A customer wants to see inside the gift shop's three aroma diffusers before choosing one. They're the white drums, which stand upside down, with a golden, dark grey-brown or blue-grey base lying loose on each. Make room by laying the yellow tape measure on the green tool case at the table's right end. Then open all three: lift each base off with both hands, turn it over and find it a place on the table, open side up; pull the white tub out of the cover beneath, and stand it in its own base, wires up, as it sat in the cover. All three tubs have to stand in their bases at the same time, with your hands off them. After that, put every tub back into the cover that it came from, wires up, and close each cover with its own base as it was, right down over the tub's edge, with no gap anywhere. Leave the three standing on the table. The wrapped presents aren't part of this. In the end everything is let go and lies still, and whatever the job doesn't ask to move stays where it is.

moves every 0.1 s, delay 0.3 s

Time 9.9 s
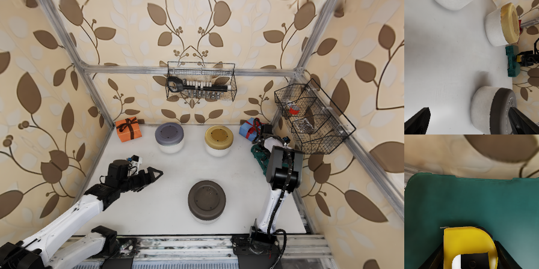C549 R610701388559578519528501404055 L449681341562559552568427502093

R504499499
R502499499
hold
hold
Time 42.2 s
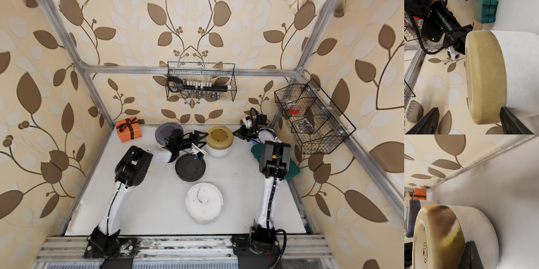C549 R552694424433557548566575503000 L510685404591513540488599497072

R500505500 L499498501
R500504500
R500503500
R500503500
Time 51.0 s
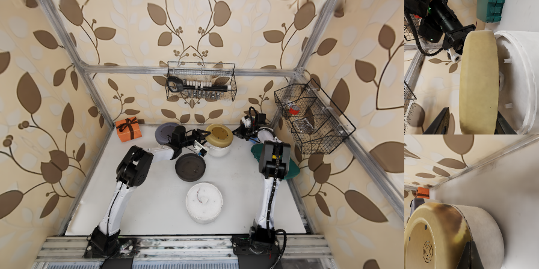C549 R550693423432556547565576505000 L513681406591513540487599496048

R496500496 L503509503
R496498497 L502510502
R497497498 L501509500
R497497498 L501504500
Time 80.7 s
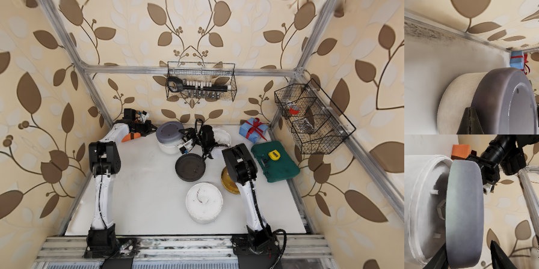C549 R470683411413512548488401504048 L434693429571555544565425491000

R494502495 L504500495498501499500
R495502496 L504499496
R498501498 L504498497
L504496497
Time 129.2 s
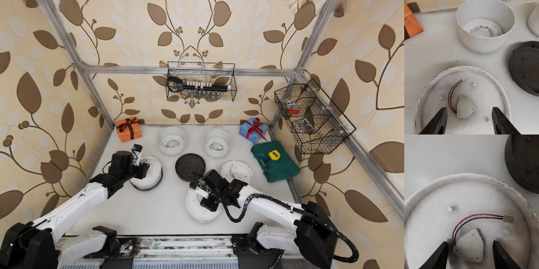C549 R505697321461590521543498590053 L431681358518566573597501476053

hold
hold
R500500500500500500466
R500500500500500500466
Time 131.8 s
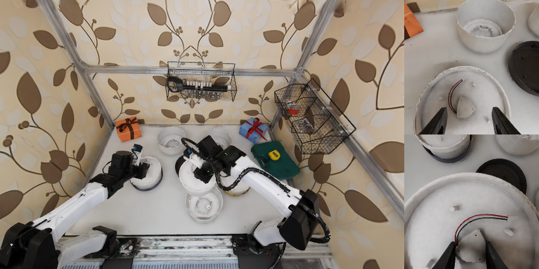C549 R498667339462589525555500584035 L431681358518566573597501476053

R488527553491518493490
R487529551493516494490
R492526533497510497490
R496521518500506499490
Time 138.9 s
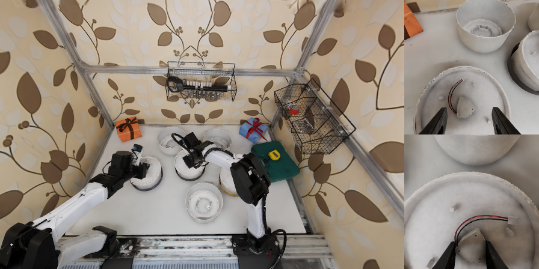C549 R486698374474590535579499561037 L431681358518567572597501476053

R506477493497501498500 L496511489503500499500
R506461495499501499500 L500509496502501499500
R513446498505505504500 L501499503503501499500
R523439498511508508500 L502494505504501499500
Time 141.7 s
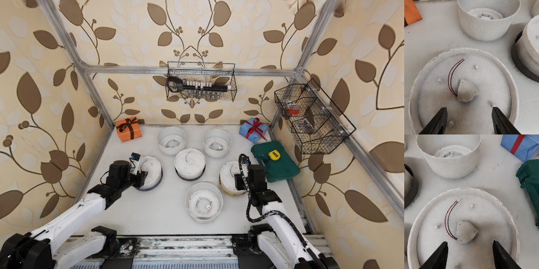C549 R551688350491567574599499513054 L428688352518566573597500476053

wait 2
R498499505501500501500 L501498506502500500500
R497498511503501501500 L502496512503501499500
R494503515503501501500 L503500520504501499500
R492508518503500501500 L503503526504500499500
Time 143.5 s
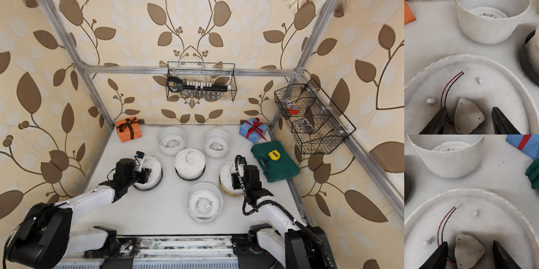C549 R549697355490565575599500513054 L430695360519565574597500475053

R499504498 L498508496
R500502499 L498505498
L499502499
hold
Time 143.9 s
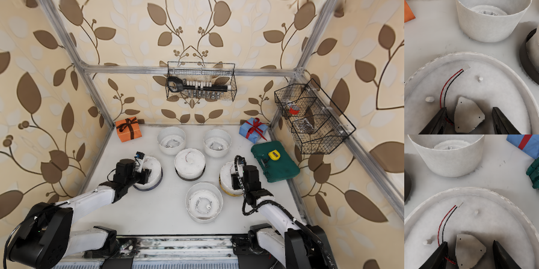C549 R549698355490566575599499514054 L429697359518566573597500475053

hold
hold
R500500500500500501466 L499500500500500500466
R500501500500500501466 L499500500500500500466
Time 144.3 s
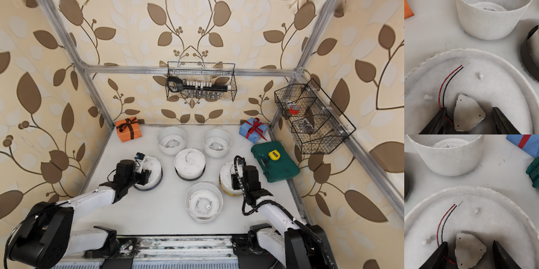C549 R549698355491566574599499513054 L429698359518566573597500475053

R500500500500500500482 L500500500499500500482
R500500500500500500485 L500500499499500500486
R500500500500500500485 L500500500499500500486
R500500500500500500485 L500500500499500500486
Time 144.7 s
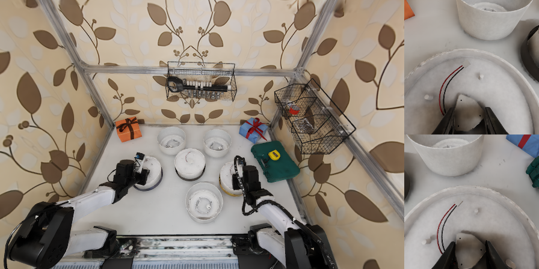C549 R549698355491566574599499513035 L429697359518566573597500476035

R500497501501500501490 L500497500501500500490
R500494501502500501490 L500493501502500499490
R499487501504500501490 L500487501503500499490
R500480501506500501490 L500480500505500499490
R500469499505500501490 L499468499504500499490
R500462497503500501490 L499458498503500499490
R500448499 L501443501503501499490
R499436502 L503432504504502499490
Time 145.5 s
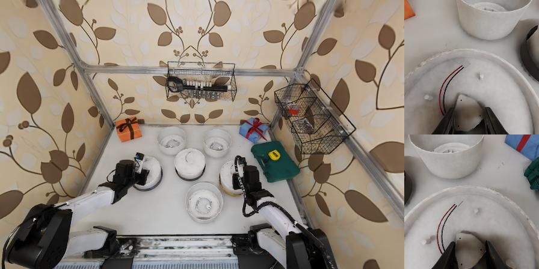C549 R549696354491564576599499513035 L429696358518566573597500476035

R496431513503499500490 L512433517503508500490
R494433520504499500490 L520441527501513501490
R487455539501498500490 L530462542497519503490
R481474555498497499490 L537480550494524504490
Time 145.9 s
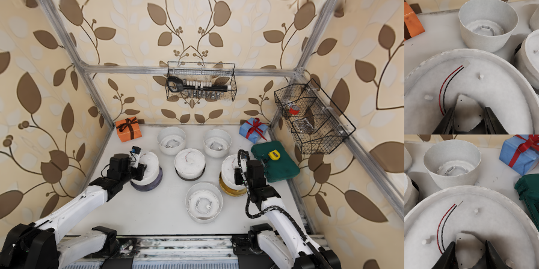C549 R549680355490561579599500513035 L429681359519563575597501475035

R478489563494496499490 L539492553492526504490
R477492565494496498490 L539493552492527503490
R477485564496496499490 L539489550493526501490
R476482565497495499490 L539486549494526499490
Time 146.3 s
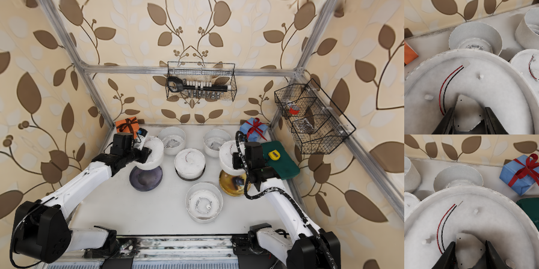C549 R544669368489563577599500515035 L437670374528568568592502461035

R476486564495495499490 L539487548493526498490
R476492561493495498490 L538490546492525497490
R476493561495494498490 L534492546496522497490
R475494560497494499490 L530493543499518496490
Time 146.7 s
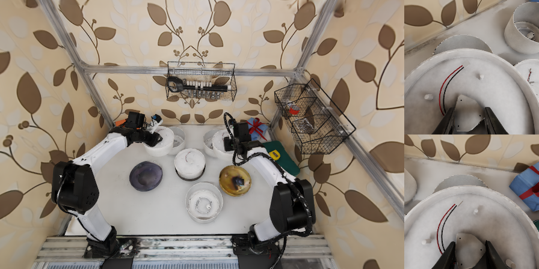C549 R537669391488570571598499517035 L447669395540574555581500441035

R483500541500495499490 L520501527502512496490
R489507522502497500490 L512507514503507496490
R495510503500497499490 L505511498500505498490
R496508500 L505506497500504498490
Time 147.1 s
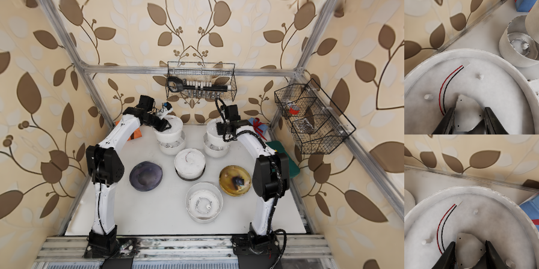C549 R530669413487572568598499520035 L457668415550573546570498428035

R496503501 L505496500502504497490
R496500502 L505493501503503497490
R495494503502498500490 L505493501503503497490
R495492504503498500490 L505493501503503497490
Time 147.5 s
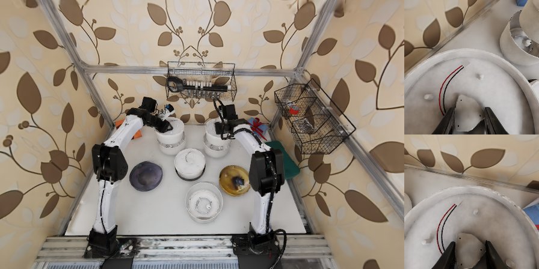C549 R529673415487574566598499521035 L457673416550575543568496427035

R495492504503498500490 L505492501503503497490
R496492504503498500490 L505491501503503497490
R496492504503498501490 L505492500503503497490
R497493504 L503493500502502498490
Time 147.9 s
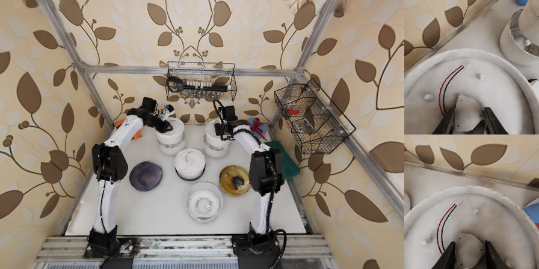C549 R529675414487574565598499521035 L457674416551575543568496426035

R498493503 L502494500
R499494503 L501493500
R499495502 L500493500
R500497501 L500494500
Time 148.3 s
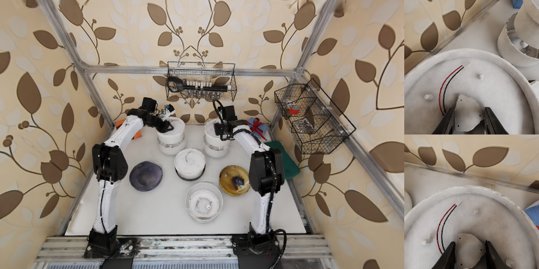C549 R528674415486574566597499522035 L458674416553573542566496425035

L500494500
L500494500
L500494500
L500494500
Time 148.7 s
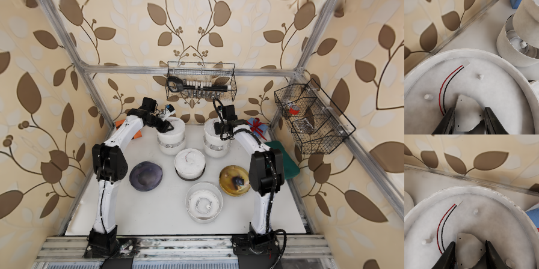C549 R528673415485573567597499523035 L459673416554573542566496425035

L500494500
L500494500
L500495500
L500495500
L500495500
L500496501
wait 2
L499504499
L499505499
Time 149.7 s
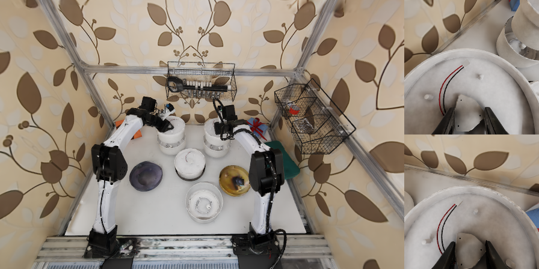C549 R528673415485573567597499523035 L459671416554572543566497425035

L499505499
R500504502 L500509501500500500490
R500508503502500500490 L500513503502500499490
R500515503 L500520503
R500523502 L500523503
R501527499 L499524503503500499490
R501529499 L499524501504500499490
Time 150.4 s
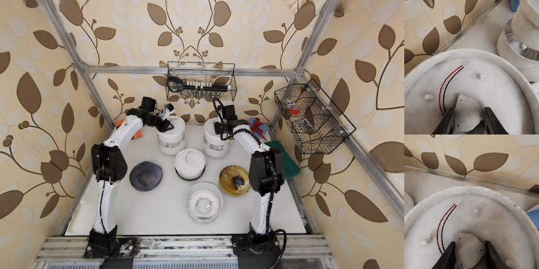C549 R528673416484572568597499523035 L459673416554572544565497424035

R502530497 L498523499504500499490
R502529496 L498521499504500499490
R502525497 L498518499503500499490
R502521497 L498517498
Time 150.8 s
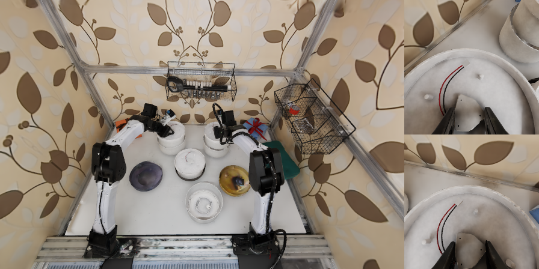C549 R528681415484572568597499523035 L458683415554573543565496425035

R501517500 L499515500
R501516501 L499514501
R500511507503500500490 L501509507504500499490
R499509512505500501490 L503507512506500498490
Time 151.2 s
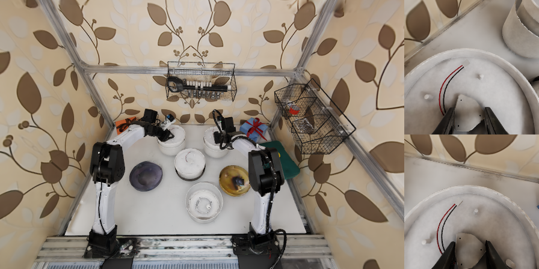C549 R528689413484572568597499523035 L458689414554572543566496425035

R499514512506500501490 L503511512508500497490
R499519509506500501490 L503517510508500497490
R501525502502500500490 L501525502503500498490
R502526498499500499490 L500524498501500499490
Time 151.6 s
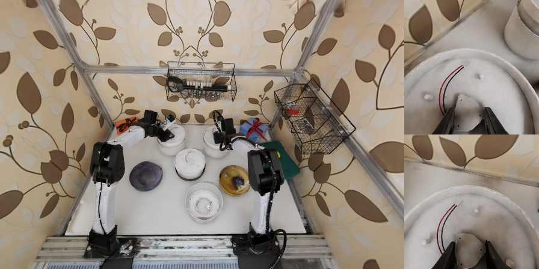C549 R528689415483568571597499523035 L458689415555569547566499424035

R502520498 L500518499
R502515498 L499517498
R502515498 L498517497
R502515498 L498516497
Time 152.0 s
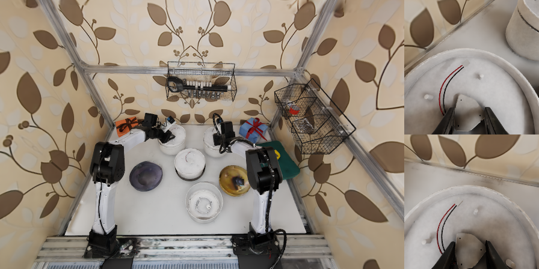C549 R527693416483566573597499523035 L459692416556566550565502424035

R502515498 L498516497497499501490
R502515498 L498516496497499501490
R502515498 L498515496496499502490
R503514497 L498515496496499502490
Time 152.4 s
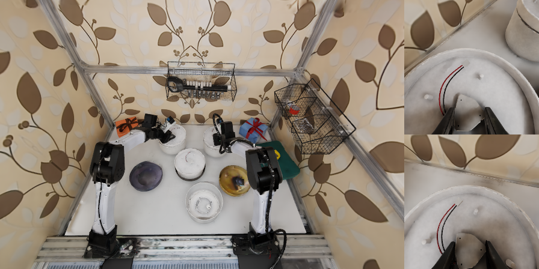C549 R527693416483565574597499523035 L459692417557565551565502424035

R502513495497500499490 L497514496496499502490
R502513494496500499490 L498514495496499502490
R502513494496500499490 L498513495496500502490
R502512494495500498490 L498513496496500502490
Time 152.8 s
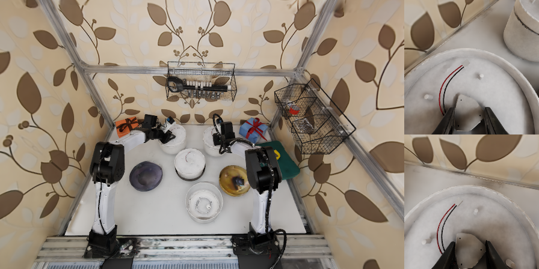C549 R527693417482564575597500524035 L459692417558564551565502424035

R502512494495500498490 L499510496496500501490
R502512494495500498490 L499510496496500501490
R502511494495500498490 L499510496496500501490
R502511494496500499490 L499509497497500501490
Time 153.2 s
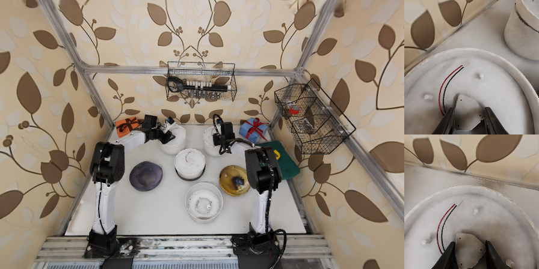C549 R527693417482563575597500524035 L459693417557564551565502424035

R502511494496500499490 L500509497497500501490
R502511494496500498490 L499508497497500501490
R502511494496500498490 L499508497
R502511494496500498490 L502498502
R502511494496500498490 L502497502
R502501496498500499490 L502498502
R501491498501500500490 L502498502
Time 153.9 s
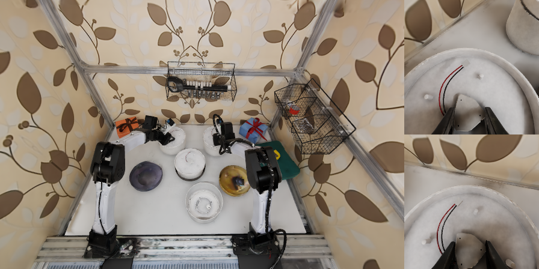C549 R527693417482563575597500524035 L458696415555567549566500425035

R501480499504500501490 L501498502
R500469500506500502490 L501498502
R500470498505500501490 L501498502
R500471496503500501490 L502498502
R502474492497500499490 L502498502
R503470494494500499490 L501498502
R503465499494501499490 L501498502
R502461504496501499490 L501498501
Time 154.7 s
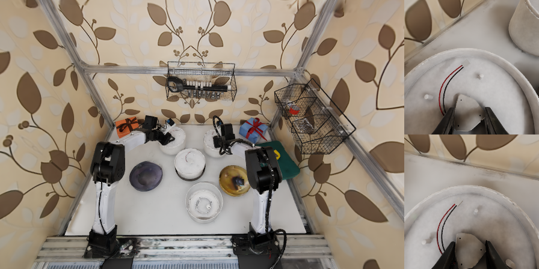C549 R528697414483568571597499524035 L458696416555567549566500425035

R500464507 L501498501
R499466510504501502490 L501498501
R498468512507501503490 L501498501
R498468512508501503490 L501498501
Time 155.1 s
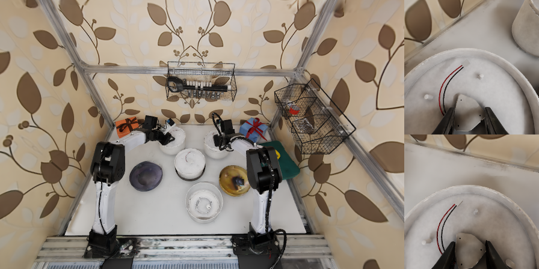C549 R528695412485576564597499524035 L458696416555567549566500425035

R497468513509501503490 L501498501
R497468513509501503490 L501498501
R497469513509501503490 L501498501
R497470513509501503490 L501498501
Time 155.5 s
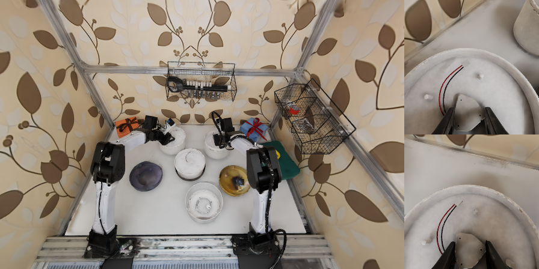C549 R529694411486578561597498525035 L458696416555567549566500425035

R497473512509501503490 L501498501
R498476510508500503490 L501498501
R498480508507500503490 L500498501
R499482507506500502490 L500498501
